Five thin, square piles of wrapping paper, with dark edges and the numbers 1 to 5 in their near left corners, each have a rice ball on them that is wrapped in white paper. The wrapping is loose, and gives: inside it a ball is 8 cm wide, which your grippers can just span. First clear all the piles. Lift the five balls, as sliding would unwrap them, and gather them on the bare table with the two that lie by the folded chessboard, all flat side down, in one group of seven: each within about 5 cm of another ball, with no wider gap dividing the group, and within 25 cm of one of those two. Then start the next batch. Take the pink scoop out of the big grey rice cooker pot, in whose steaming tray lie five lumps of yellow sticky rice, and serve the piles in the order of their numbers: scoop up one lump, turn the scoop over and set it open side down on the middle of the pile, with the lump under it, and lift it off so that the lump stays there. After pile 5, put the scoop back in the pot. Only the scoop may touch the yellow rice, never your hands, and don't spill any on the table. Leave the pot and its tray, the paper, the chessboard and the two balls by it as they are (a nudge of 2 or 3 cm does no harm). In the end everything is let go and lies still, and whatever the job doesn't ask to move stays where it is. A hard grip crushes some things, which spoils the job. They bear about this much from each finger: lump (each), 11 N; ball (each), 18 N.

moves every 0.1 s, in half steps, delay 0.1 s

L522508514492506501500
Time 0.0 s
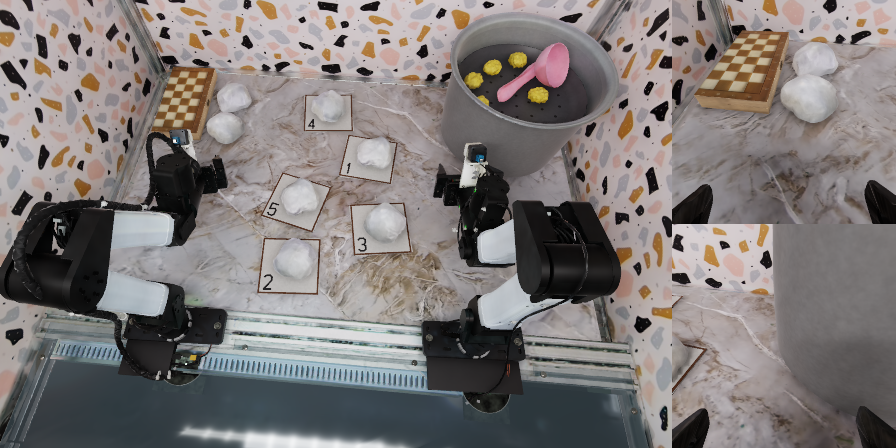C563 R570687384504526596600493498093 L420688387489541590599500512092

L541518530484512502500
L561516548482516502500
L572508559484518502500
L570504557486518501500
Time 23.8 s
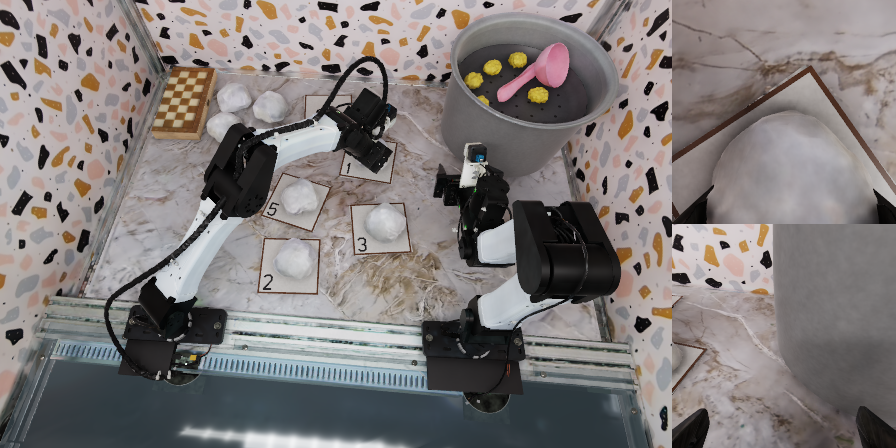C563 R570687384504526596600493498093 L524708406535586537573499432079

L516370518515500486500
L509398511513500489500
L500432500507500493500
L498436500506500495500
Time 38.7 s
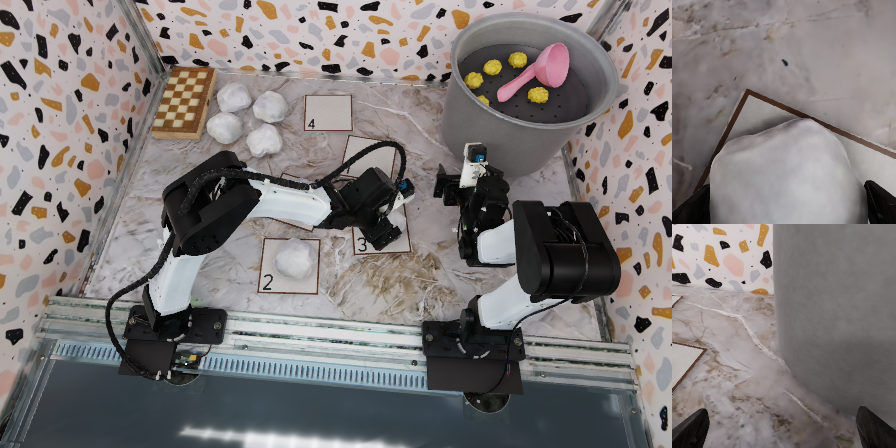C563 R570687384504526596600493498093 L530708356553580528548499412088

L496508498500500500495
L496508498500500500495
L494510499500500500495
L494508499500500502495
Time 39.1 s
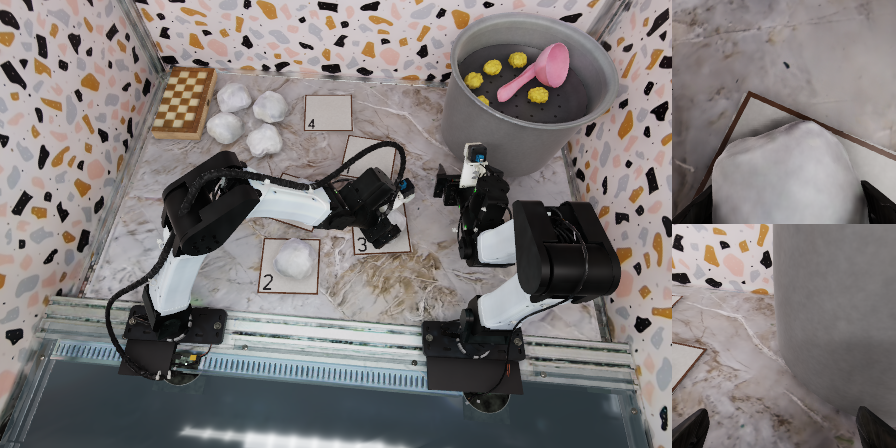C563 R570687384504526596600493498093 L530708357553579529549499413081

L494508497498500502495
L496508496498500502495
L496508496498500502495
L496506496498500502495
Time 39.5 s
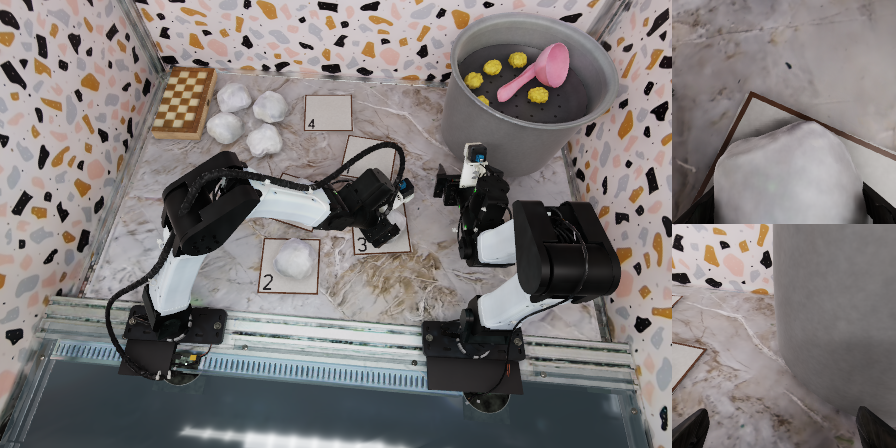C563 R570687384504526596600493498093 L530708357554579530549500413077

L496506496498500502508
L496506496
L496506496
L485500491495500509500
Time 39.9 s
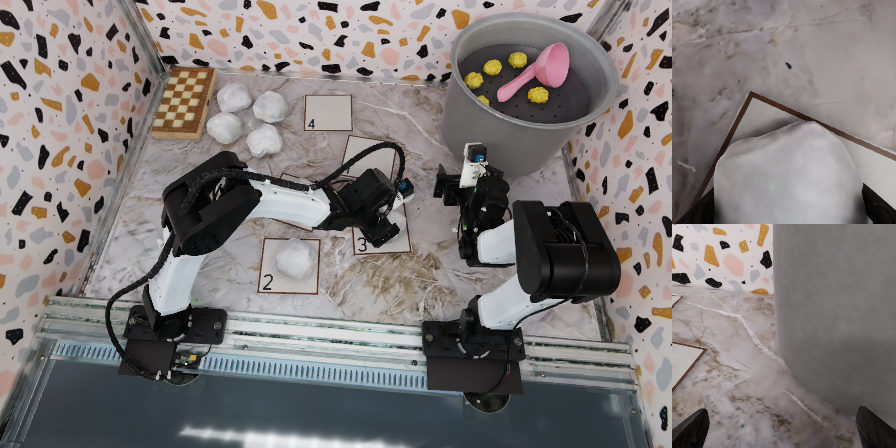C563 R570687384504526596600493498093 L530708357554579530549500413076

L476494484491500513500
L474464485491500515500
L476430486491500513500
L487396491496500504500
L508362503505500491500
L528364515510500481500
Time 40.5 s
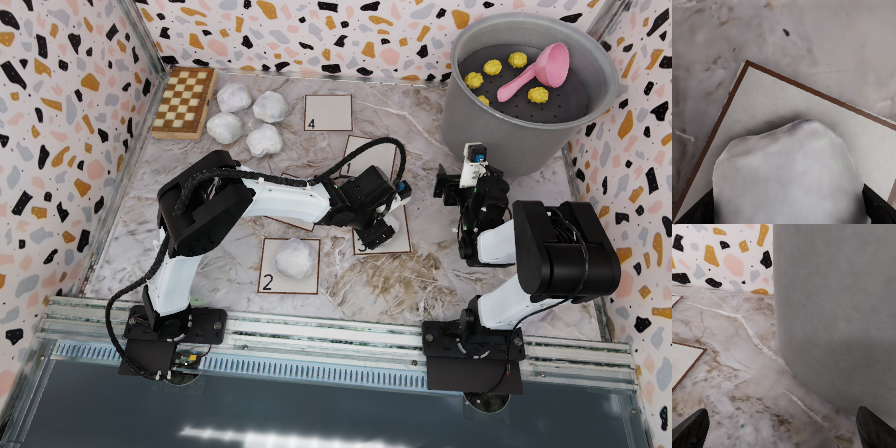C563 R570687384504526596600493498093 L524708354544586524549499413076

L540368522513500474500
L543382524515500472500
L538396522515500474500
L538398522515500472500
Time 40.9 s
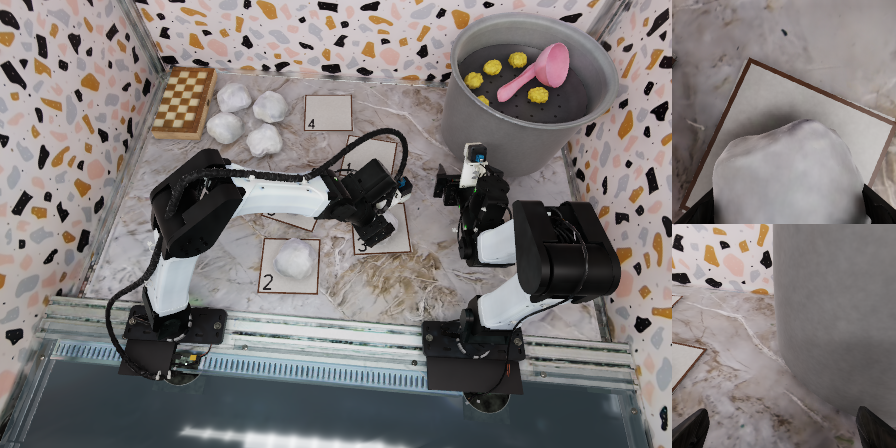C563 R570687384504526596600493498093 L524704353543588523548499412076

L541396524515500472500
L541400524515500472500
L534420521514500476500
L521456512509500485500
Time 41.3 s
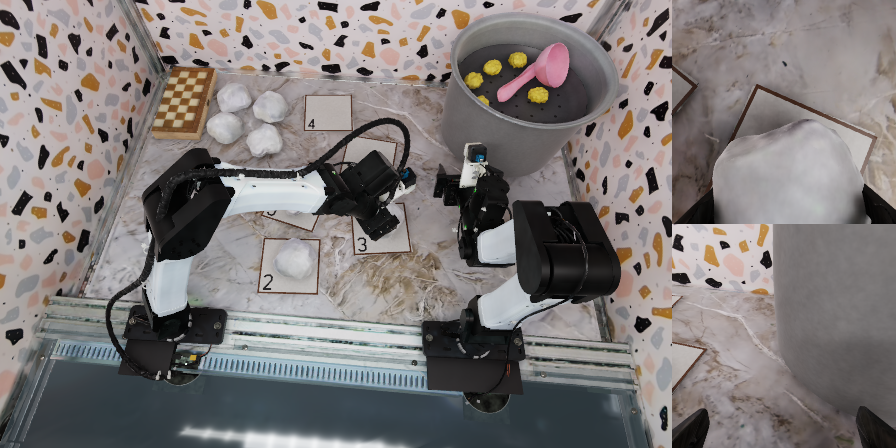C563 R570687384504526596600493498093 L527694355549583526548499412076

L509492505
L500514502
L498516500
L498514500
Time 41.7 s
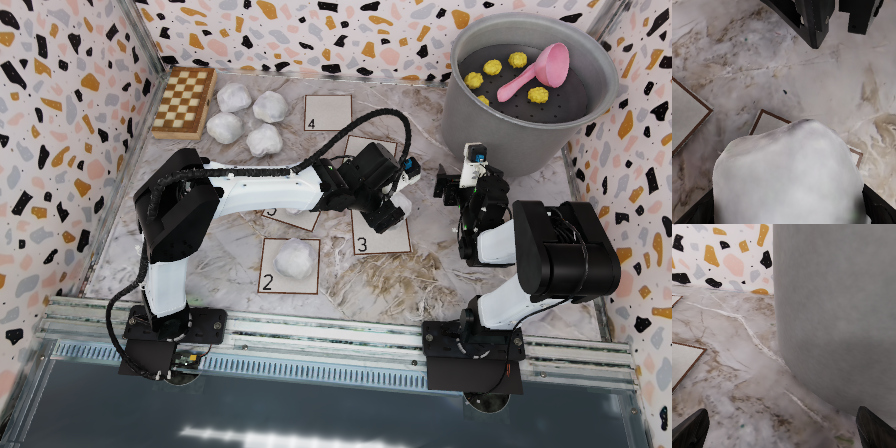C563 R570687384504526596600493498093 L529689356554579529548499412076

L498514498
L498514500
L498514500
L498514500
L498514498
L498514498
L498510498
L498506498
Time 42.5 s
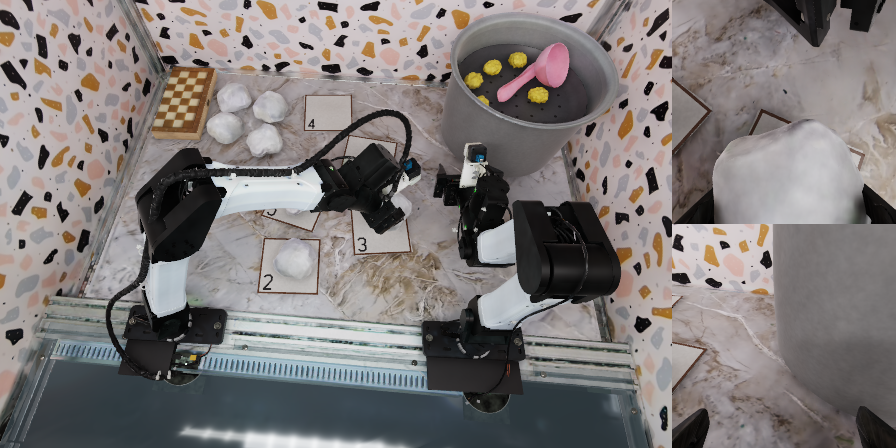C563 R570687384504526596600493498093 L530690356554580528548499412076

L498504498
L498502498
L498504500
L498502500
hold
L477500512500492500500
L454498525500484498500
L429496533500478498500
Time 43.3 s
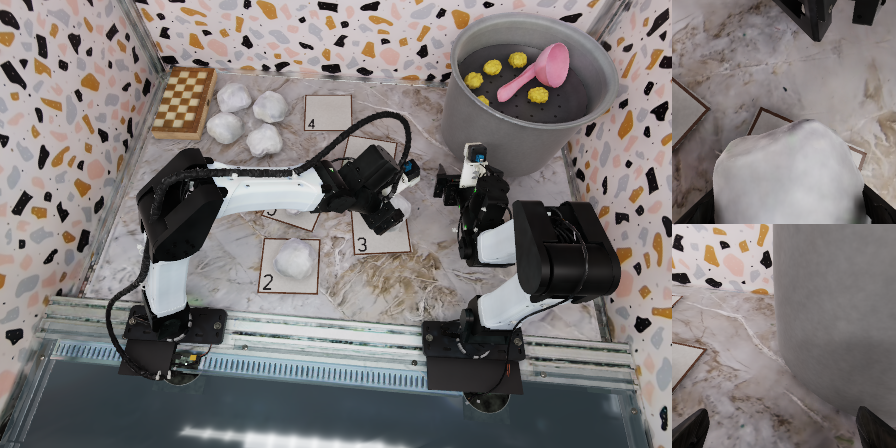C563 R570687384504526596600493498093 L528692356553580528548499412076

L416478547502472496500
L417452555507470491500
L452440543509478487500
L452446539509478487500
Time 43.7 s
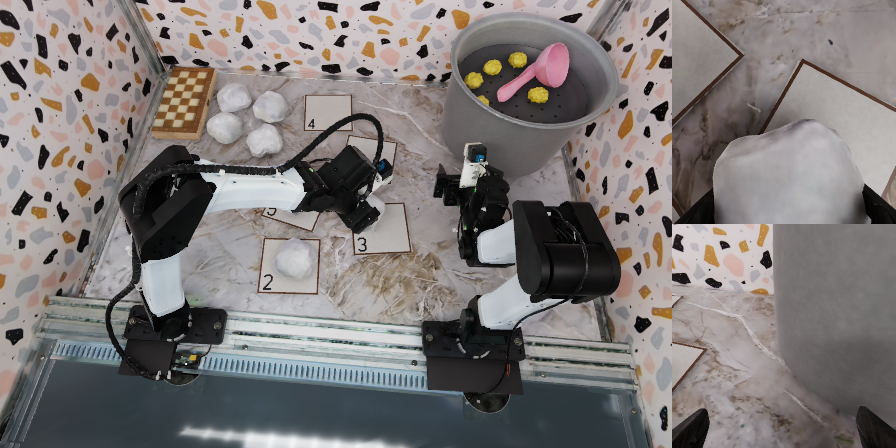C563 R570687384504526596600493498093 L515697361546583531558499418076

L444458538507478489500
L422468540503474494500
L437468537504478496500
L438464539505478493500
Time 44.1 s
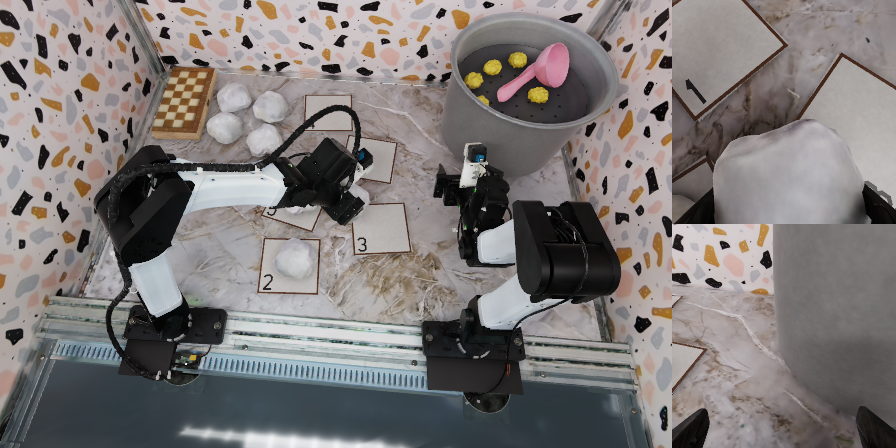C563 R570687384504526596600493498093 L506695365544582537565499424076

L435466535505478493500
L419470536504476496500
L437470535504480496500
L437468535505478493500
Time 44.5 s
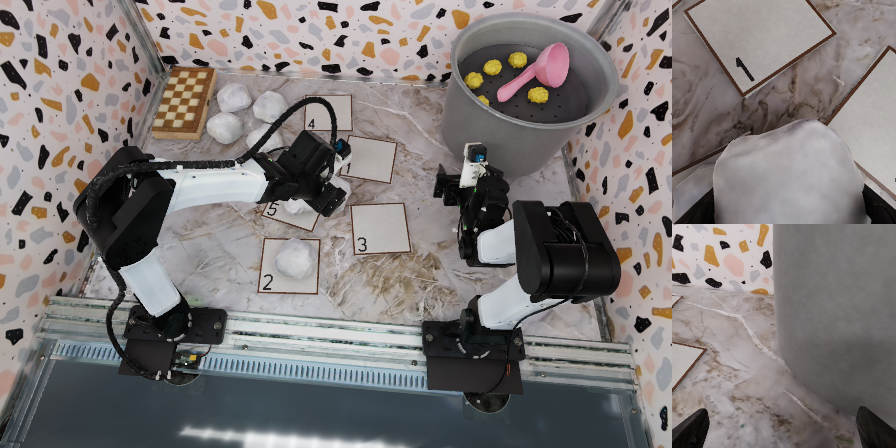C563 R570687384504526596600493498093 L495694370540582541572500431076

L433472531504478496500
L419474532504476496500
L437472531504480496500
L435474531504480496500
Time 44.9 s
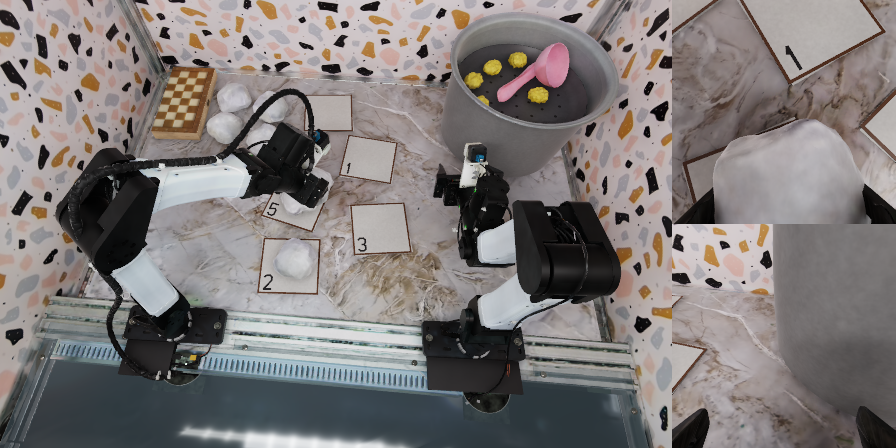C563 R570687384504526596600493498093 L484694376536582545579500439076

L435476529504480496500
L421478532504478498500
L437476529504482498500
L439474528506482497500
